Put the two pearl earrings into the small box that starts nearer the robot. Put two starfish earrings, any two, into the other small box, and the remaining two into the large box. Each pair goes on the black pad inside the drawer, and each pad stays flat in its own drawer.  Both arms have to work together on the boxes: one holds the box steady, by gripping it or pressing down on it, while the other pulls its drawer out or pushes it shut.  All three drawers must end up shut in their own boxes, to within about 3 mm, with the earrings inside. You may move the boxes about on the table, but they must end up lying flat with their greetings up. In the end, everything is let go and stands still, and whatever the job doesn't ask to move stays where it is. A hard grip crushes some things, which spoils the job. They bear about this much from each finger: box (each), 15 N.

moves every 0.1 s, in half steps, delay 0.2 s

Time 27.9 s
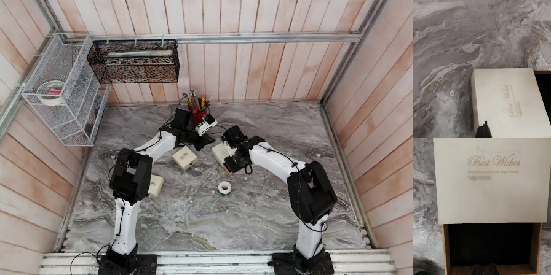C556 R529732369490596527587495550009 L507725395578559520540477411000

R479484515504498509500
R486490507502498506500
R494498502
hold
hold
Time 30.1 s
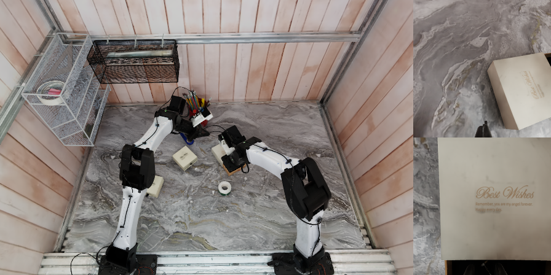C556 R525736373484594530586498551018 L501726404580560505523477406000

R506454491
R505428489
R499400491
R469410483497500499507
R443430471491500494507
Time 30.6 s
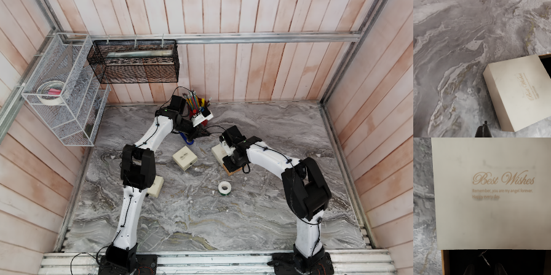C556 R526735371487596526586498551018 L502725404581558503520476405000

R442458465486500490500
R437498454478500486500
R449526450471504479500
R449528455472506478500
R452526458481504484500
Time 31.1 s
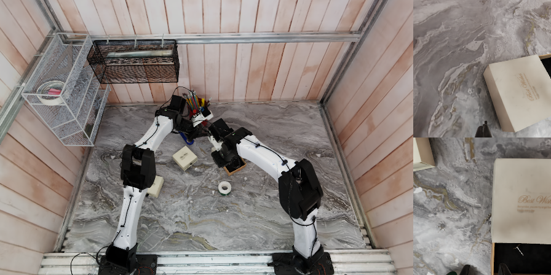C556 R514726369486597522585500553025 L502725404581558503520476405000

R464520462489504488500
R476518468493506490500
R484508484498506494500
R484506491499504496500
R485504493
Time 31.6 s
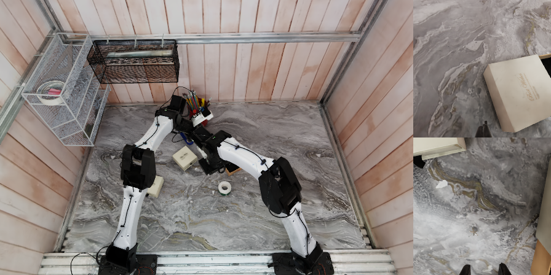C556 R504733363494599511585500552025 L502725404581558503520476405000

R484506494
R483506493
R482504495
R482504498
R482504498
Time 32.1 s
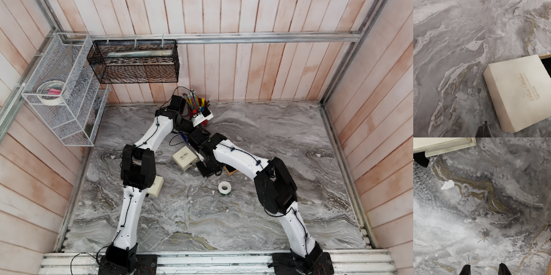C556 R502736361495599509586500551025 L502725404581558503520476405000

R483502500
R487496499
R491492501
R492490503
R495490503
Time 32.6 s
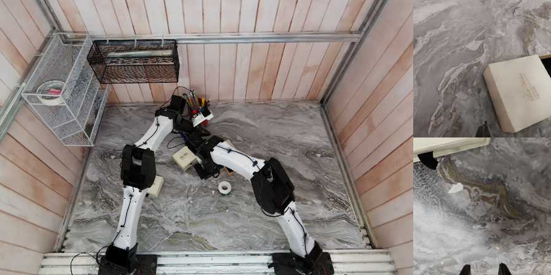C556 R500738360495599509586500551025 L502725404581558503520476405000

R495490503
R496492501
R499496498
hold
R505500497
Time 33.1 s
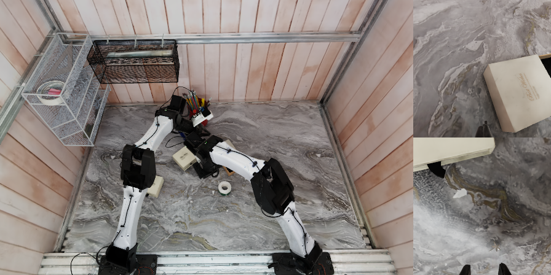C556 R499737361495599511586499551025 L502725404581558503520476405000

R503500498
hold
hold
hold
L475500493500492500500
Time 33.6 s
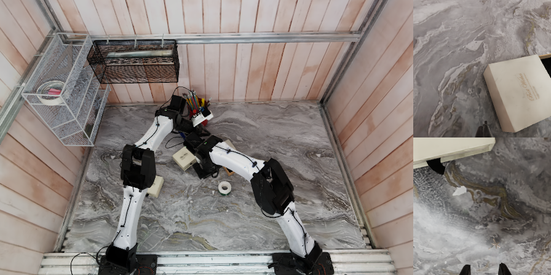C556 R499737361496599511586498551025 L502725404581558503520476405000

L452500487500484500500
R502504511500514500500 L430496480500476500500
R508508522500526500500 L421464491511472498500
R510516525500532500500 L423450497515472497500
R510520522500530500500 L428450498518472497500
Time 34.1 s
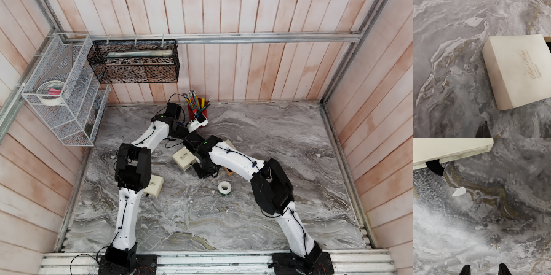C556 R499737361496599511587498549025 L495732399580560505527470409000

R513522518500522500500 L455458502515482497500
R509522516503514501500 L479464505512490499500
R504518512504508502500 L497468509512496499500
R504520509 L501472502509498499500
R508522504 L502472499507498500500
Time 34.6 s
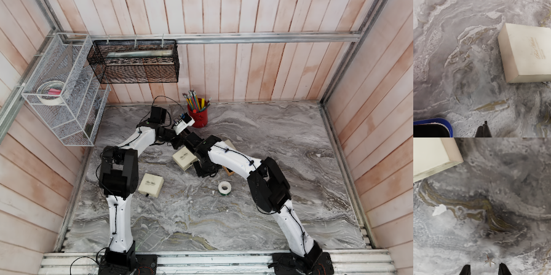C556 R499740363498599511593498537025 L484729398579559517539473412000

R507522503 L502474496507500500500
R508518504499502498495 L501476494
R507514503499502498495 L502480496
R508512502499502498495 L501490497
R508508504500502500495
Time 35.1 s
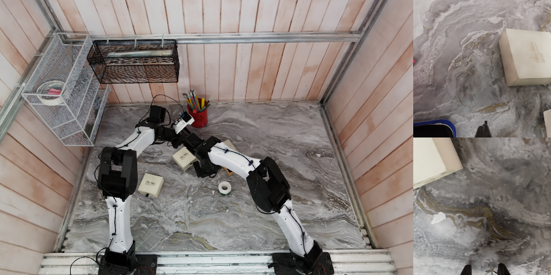C556 R499742364497599512593498536022 L483726399579558520540476412000

R508504504500502500495 L501506497
R508506504500502500495 L501506497
R507506503500502500495 L502504499
R506504501500500500495
R504502499500500500495
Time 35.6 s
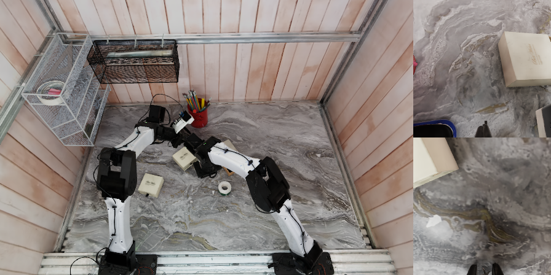C556 R499743364497599512593498536013 L483725399579558520540477411000

R504502499502500499495
R506504498501500497495
R506504498501500497495
R506502498501500497508
R506472498
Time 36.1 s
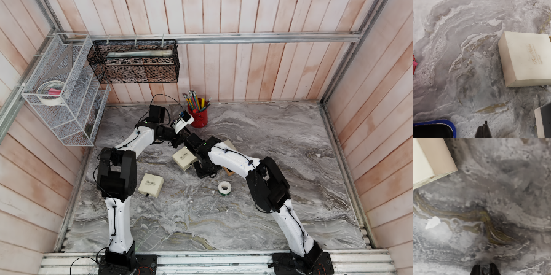C556 R499743364497599512593498536009 L483725399579558520540477411000

R506444498
R504442499
R509420506504498502500
R522408507508496504500
R523414506506494505500
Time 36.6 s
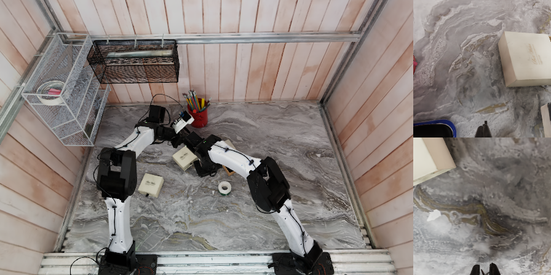C556 R500740364499599512593497535009 L483725399579558520540477411000

R537406515516488509500
R554412518521482512500
R564422519524478513500
R568428531527474515500
R560434541532472519500
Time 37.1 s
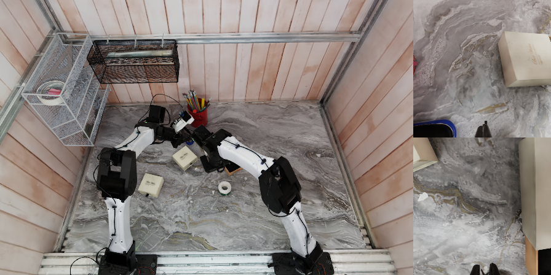C556 R509731365497599514592497538009 L483725399579558520540477411000

R545446537530472518500
R533466533523478516500
R519480531518482512500
R514490524512486511500
R503486515510488510500
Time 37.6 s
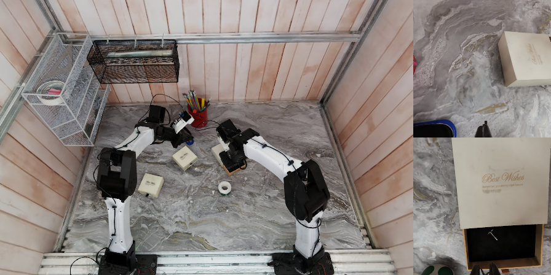C556 R524726370491596525589496546009 L483725399579558520540477411000

R500480514510490510500
R497478514511492512500
R501480512510492510500
R501480512510494510500
R498476511510494510500
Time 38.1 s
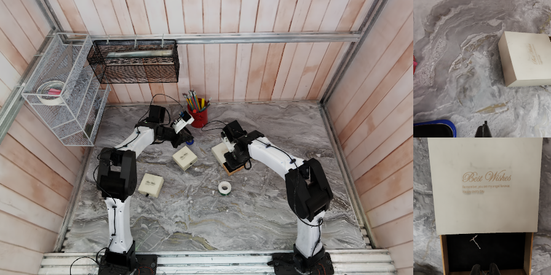C556 R529731372490596525587496549009 L483725399579558520540477411000

R496474512510494510500
R496474512510494510500
R496474512510494510500
R491472508508494509500
R487468506508494509500
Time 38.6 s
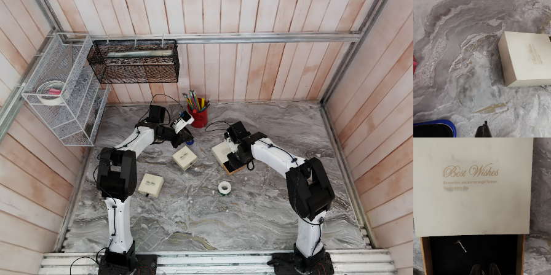C556 R531733373490596525587497549009 L483725399579558520540477411000

R486464507508494509500
R485466506508494509500
R485464506508494509500
R485464506508496509500
R487468506508496509500
R491478504505498507500
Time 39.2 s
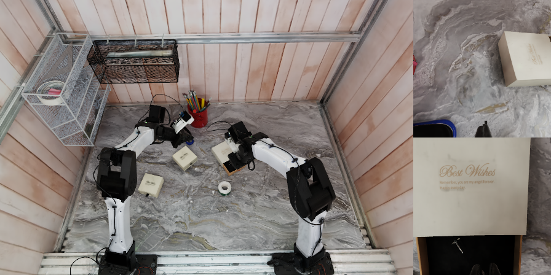C556 R532733373489596526587497549009 L483725399579558520540477411000

R494492502
hold
hold
hold
hold
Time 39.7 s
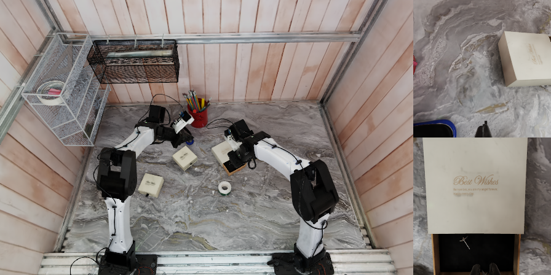C556 R530729374485595529586499550009 L483725399579558520540477411000

R500520507
R498538511
R498546511
R502556506
R504556499495500496500 L527496493
R505548497 L556490486
R506540498 L565488484
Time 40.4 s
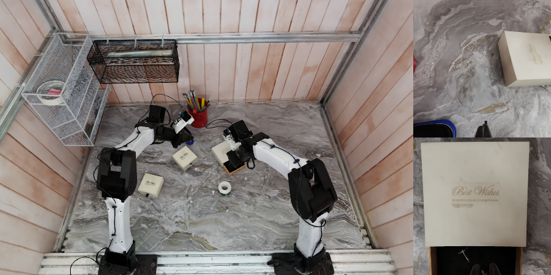C556 R529732375484594531586499551009 L483725399579558520540477411000

R506534498496500498514 L577484481
R507532495495500496508 L574480483
R508532494495500496500 L560478488501494497500
R510506490492500496500 L561476490501492497500
R513478486492500496500 L569478487502492499500
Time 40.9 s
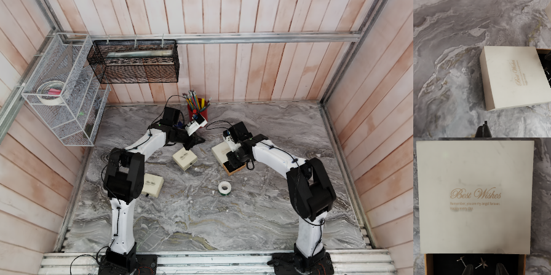C556 R529733376483593532586498551019 L498725395579559517538476410000

R513472486492500496500 L556478490503492498500
R512452482501502502508 L550488492503494498500
R513438474508502504508 L540498499503494498500
R520448455522502514500 L536512499503492498500
R521468442534502521500 L538526498503494498500
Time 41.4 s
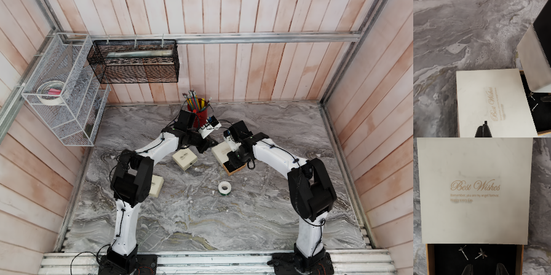C556 R530731374484594530586498551023 L511725391578560517538476410000

R518494439541502525500 L528542498501494497500
R508500458549502529500 L520550498
R493508490543502526500 L506550501499494498500
R482514513535502522500 L499546506500494500500
R477502530526502516500 L497530507
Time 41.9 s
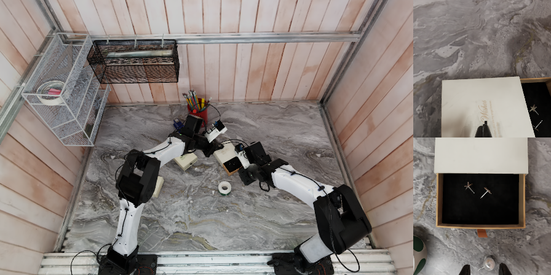C556 R538732359476587544586498551025 L516731390578560518539476411000

R479504526518502512500 L493534500496494505500
R484510519511502509500 L485546493490494510500
R488518511506502505500 L481556486486492512500
R491520504 L478562486483492514500
R492518503 L477568482481492515500
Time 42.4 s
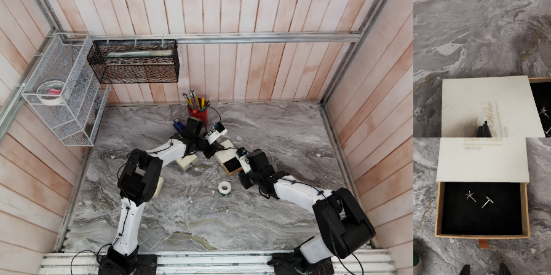C556 R536734361470579554586498550025 L517733391578559520539478411000

R492516503 L476572480480492516500
R494516502 L474578479478492518500
R496516501 L472582478478490520500
R496516501 L469588476476490521500
R496516501 L469590476476490521500
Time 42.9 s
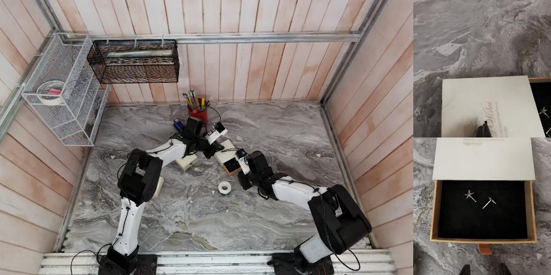C556 R536737361470578555586498550025 L517733391578559520539478411000

R496512501 L470588477476490521500
R497510499 L470588477476490521500
R496508498 L470588477476490521500
R498508497 L470588477476490521500
R498508497 L470588477476490521500
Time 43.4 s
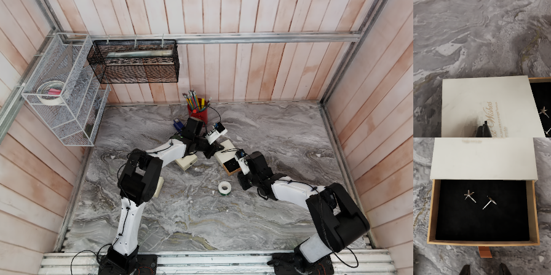C556 R535738362470578555586498550025 L517733391578559520539478411000

R498508497 L470588477476490521500
R499504498 L470588477476490521500
L470588477476490521500
L470588477478490520500
L470588477476490521500
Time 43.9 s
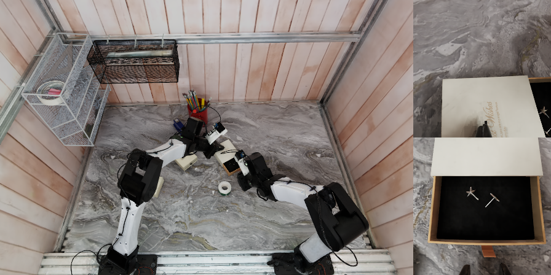C556 R535739361469578555587499550025 L517733391578559520539478411000

R497504507 L470588477476490521500
R494508512 L470588477476490521500
R493510517 L470588477476490521500
R489504522 L470588477476490521500
R480490538 L470588477476490521500
R474486547 L470588477476490521500
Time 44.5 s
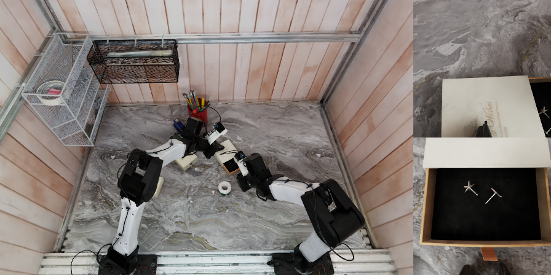C556 R535742361470579553587499550025 L517733391578559520539478411000

R468482556 L470588477476490521500
R468484556 L470588477476490521500
R469486553 L470588477476490521500
R469482553 L470588477476490521500
R471482547 L470588477476490521500
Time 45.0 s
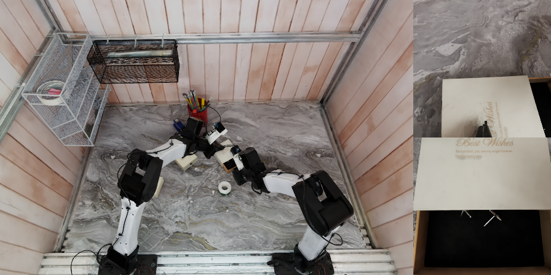C556 R531742369470579554587499550025 L517733391578559520539478411000

R476482539 L470588477476490521500
R479484534 L469588476476490521500
R478484532 L470588477476490521500
R482484527 L469588476476490521500
R486484519 L470588477476490521500
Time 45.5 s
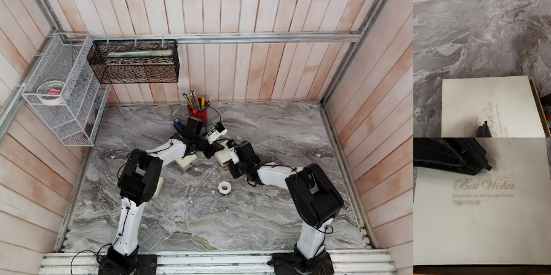C556 R527742376470579554587499549025 L517733391578559520539478411000

R490486514 L469588476476490521500
R492486513 L469588476476490521500
R492486513 L470588477476490521500
R492486513 L469588476476490521500
R496482505 L469588476476490521500
R500480500 L469588476476490521500
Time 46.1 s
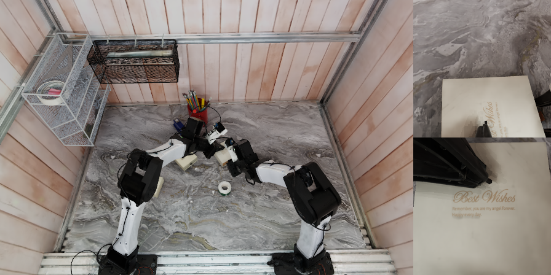C556 R526742377471579554587499549025 L517733391578559520539478411000

R504472492 L469588476476490521500
R509466484 L469588476476490521500
R513456476 L469588476476490521500
R517452469 L469588476476490521500
R523454460 L469588476476490521500
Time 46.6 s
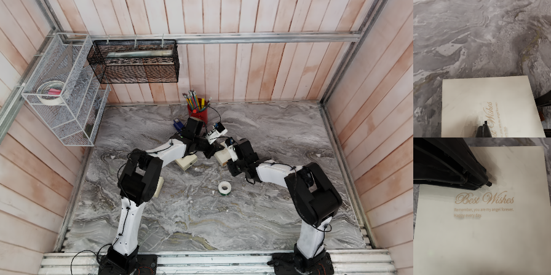C556 R526740377470578554587499550025 L517733391578559520539478411000

R529458453 L469588476476490521500
R525476459 L469588476476490521500
R521494466495498496500 L469588476476490521500
R516510474492498496500 L469588476476490521500
R516514474492498496500 L469588476476490521500
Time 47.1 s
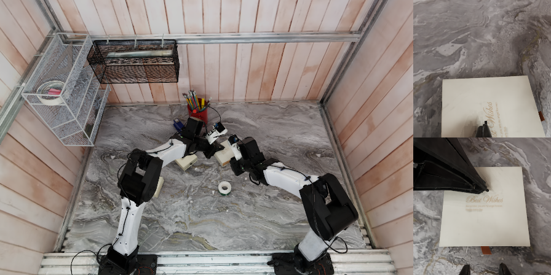C556 R528729374468575558587499550025 L517733391578559520539478411000

R514510478495500496500 L469588476476490521500
R514508481495500496500 L469588476476490521500
R511504485 L469588476476490521500
R505498494 L469588476476490521500
R503496498 L469588476476490521500
